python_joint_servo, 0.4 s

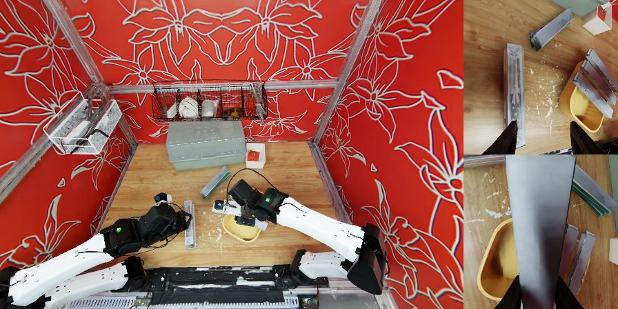R joints 53 70 59 -53 7 -31, 189 -85 168, 37 28 -88, 93 -19 33, 32. L joints -58 46 41 -45 -17 -66, 167 130 169, 57 -35 -75, 9 -87 48, 53. Camera -134 -63 859, 67 0 -74, -3 -100 -3
right.servo_j([0.933, 1.218, 1.031, -0.922, 0.126, -0.539])
right.gripper.move(0.032)
left.servo_j([-1.014, 0.803, 0.710, -0.785, -0.299, -1.152])
left.gripper.move(0.053)

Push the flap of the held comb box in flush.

right.servo_j([0.810, 1.136, 0.917, -0.556, 0.015, -0.957])
right.gripper.move(0.025)
left.servo_j([-0.839, 0.702, 0.660, -0.571, 0.015, -1.123])
left.gripper.move(0.031)
